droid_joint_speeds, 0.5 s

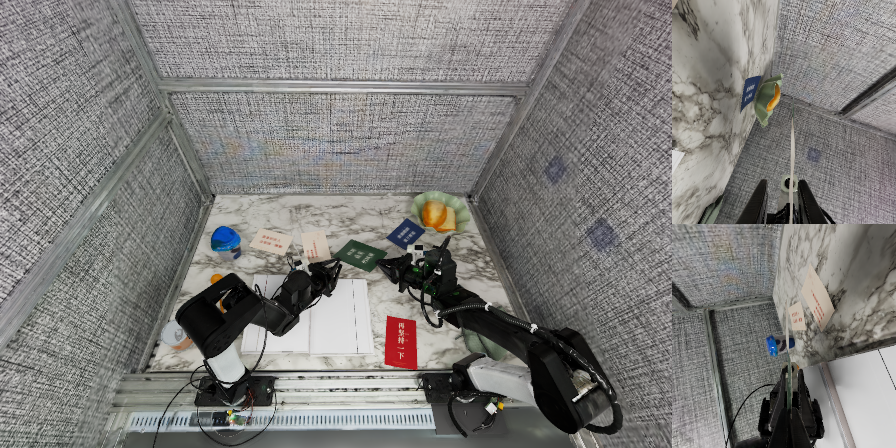R joints 24 68 27 21 -27 87, 297 -96 166, 59 74 -31, -27 -18 -95, 1. L joints -41 98 24 67 -1 -108, 318 28 129, 75 -64 -12, 29 16 94, 20. Camera -141 52 868, 64 -2 -77, -2 -100 2

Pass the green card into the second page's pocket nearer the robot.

[0.09, -0.05, -0.05, -0.05, -0.12, -0.12, 1.00, 0.34, -0.98, -0.03, -1.23, 0.45, 0.25, 0.85]
